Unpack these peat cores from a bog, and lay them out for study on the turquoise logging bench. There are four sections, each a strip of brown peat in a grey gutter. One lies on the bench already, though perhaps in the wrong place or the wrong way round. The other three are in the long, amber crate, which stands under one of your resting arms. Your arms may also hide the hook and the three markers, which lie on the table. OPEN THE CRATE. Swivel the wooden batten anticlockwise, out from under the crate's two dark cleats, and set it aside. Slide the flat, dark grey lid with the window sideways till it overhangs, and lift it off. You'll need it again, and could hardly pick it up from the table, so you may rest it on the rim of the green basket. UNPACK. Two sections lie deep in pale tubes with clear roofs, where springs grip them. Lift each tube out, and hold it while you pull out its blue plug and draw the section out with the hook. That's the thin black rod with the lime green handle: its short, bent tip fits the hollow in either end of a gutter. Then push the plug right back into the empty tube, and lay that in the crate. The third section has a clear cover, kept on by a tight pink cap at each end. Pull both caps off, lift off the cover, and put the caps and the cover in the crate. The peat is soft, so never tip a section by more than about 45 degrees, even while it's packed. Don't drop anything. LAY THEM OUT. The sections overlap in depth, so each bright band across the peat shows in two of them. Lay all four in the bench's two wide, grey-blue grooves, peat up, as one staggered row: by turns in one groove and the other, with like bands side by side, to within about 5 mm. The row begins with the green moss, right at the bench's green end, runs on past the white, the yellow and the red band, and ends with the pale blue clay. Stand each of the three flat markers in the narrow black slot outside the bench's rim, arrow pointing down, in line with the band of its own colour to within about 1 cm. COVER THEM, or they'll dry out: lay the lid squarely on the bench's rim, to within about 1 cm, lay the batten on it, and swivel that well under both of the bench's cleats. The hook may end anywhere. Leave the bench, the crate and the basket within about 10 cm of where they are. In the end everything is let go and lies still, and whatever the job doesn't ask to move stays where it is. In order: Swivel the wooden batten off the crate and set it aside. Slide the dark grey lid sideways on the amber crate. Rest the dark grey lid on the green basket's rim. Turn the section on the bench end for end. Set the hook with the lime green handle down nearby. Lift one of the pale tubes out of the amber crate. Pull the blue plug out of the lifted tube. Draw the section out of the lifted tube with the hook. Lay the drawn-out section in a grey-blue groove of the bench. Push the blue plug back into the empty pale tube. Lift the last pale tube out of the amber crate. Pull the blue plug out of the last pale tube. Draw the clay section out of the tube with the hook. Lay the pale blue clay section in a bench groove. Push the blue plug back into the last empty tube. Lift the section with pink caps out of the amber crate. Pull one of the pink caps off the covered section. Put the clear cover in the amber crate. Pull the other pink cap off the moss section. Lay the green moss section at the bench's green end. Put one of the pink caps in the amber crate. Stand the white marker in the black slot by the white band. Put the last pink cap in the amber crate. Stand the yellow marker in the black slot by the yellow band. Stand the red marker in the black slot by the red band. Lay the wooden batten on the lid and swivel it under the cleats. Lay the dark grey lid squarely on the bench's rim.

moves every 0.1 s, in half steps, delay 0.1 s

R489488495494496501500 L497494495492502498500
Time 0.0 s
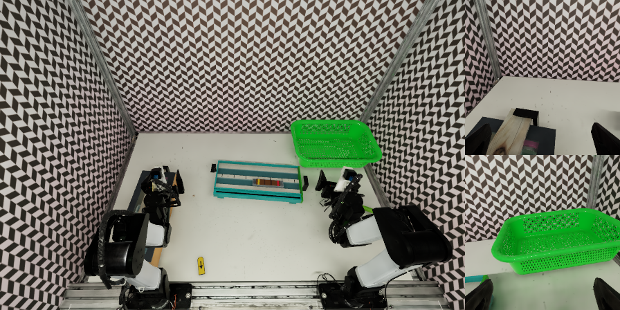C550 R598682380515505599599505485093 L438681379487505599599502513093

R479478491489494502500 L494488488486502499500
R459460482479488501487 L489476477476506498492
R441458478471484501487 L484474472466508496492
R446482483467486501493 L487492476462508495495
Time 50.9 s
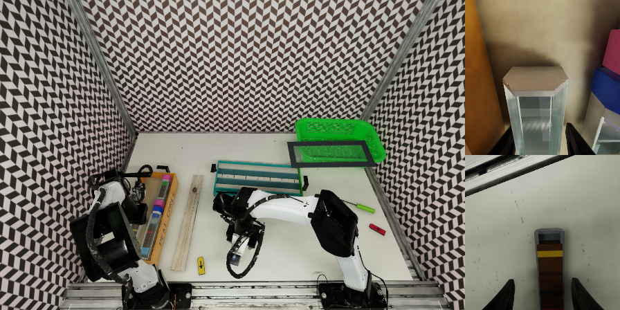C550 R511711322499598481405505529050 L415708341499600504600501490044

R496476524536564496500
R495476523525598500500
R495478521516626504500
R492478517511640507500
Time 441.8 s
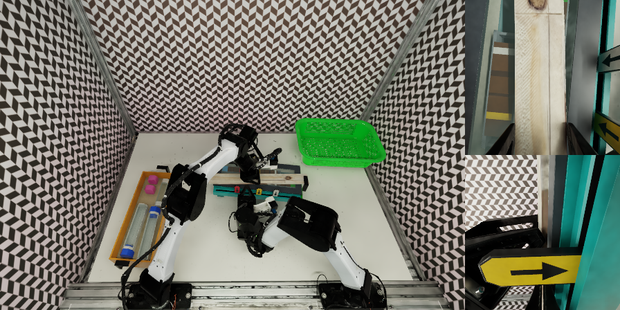C550 R516697375508505600501600495000 L527698383549587500497502400046

R521562490484500472500 L500502510498508500490
R521562490484500472500 L499502512498508500490
R521562490484500472500 L497502512498508500490
R521562490484500472500 L497500512498508500490
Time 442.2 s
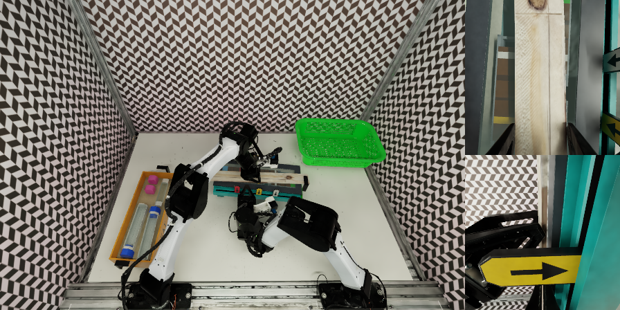C550 R516697375508505600501600495000 L528698385549587499493503400046

R521562490484500472500 L495500511498508501490
R521562490484500472500 L496500509498508501490
R521562490484500472500 L494500507498506501490
R521562490484500472500 L493500504496504501490
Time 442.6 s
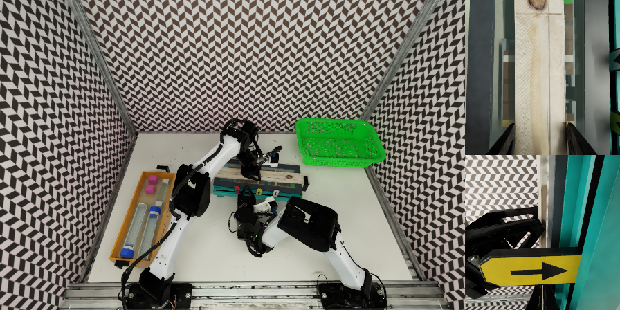C550 R516697375508505600501600495000 L529698388549587497488503401046

R521562490484500472500 L493498503496504501490
R521562490484500472500 L492498500
R521562490484500472500 L492500498
R521562490484500472500 L492500498
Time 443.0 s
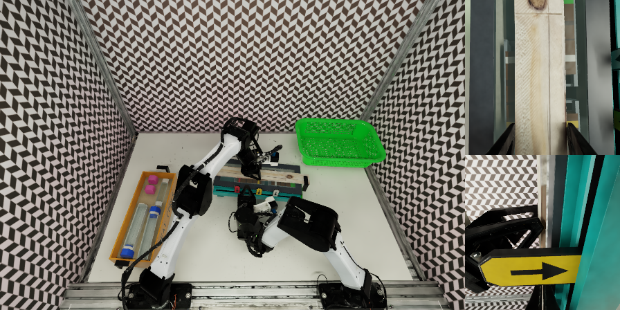C550 R516697375508505600501600495000 L529698388548587495486502401046

R521562490484500472500 L494498501
R521562490484500472500 L494498501
R521562490484500472500 L494498501
R521562490484500472500 L496498501
R521562490484500472500 L497498503
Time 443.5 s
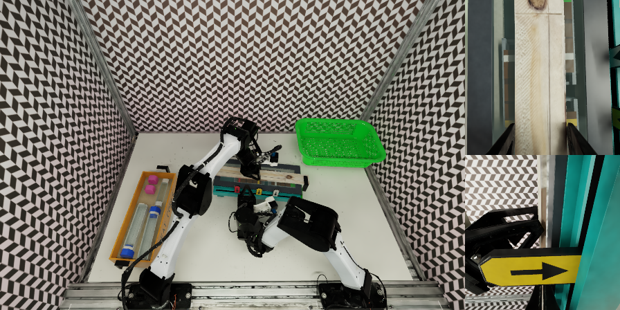C550 R516697375508505600501600495000 L528698388548587494485502401046

R521562490484500472500 L497498503
R521562490484500472500 L497498503
R521562490484500472500
R521562490484500472500
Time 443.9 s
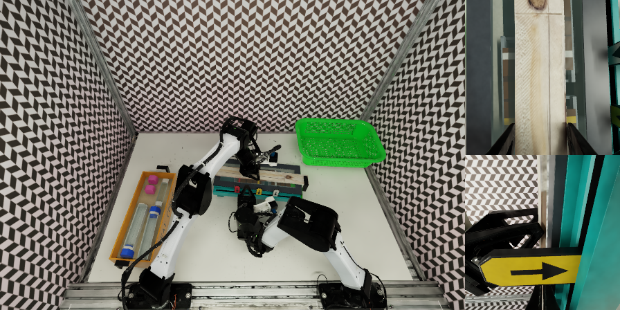C550 R516697375508505600501600495000 L528698388548587494485501401046

R521562490484500472500
R521562490484500472500 L500498500500498500520
R521562490484500472500 L500500500500498500520
R521562490484500472500 L500500500500498500515
R521562490484500472500 L502498499
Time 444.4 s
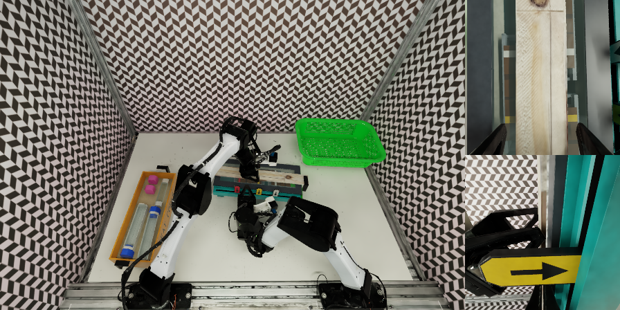C550 R516697375508505600501600495000 L527698389548588494485502401065

R521562490484500472500 L505498497
R521562490484500472500 L505498497
R516548493487500478500 L505492497
R514536495490500483500 L505484497
R511522496493502488500 L504474499
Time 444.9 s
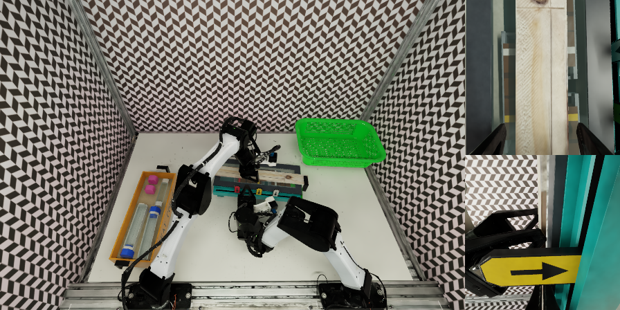C550 R516697375508505600501600495000 L527698389547588494486501401065

R509510498497502493500 L504464499
R506500499499502498500 L503446497
R506490501501502502500 L500442492
R506482501 L492458482
